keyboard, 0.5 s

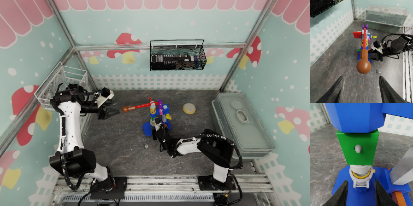R 6 792 441, -36 35 87, 92 0 38, 43. L -200 542 408, 81 48 35, 38 3 -92, 57. Camera 883, 0 78 63, 100 0 0

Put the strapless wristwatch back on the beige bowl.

R> x2 L> f1
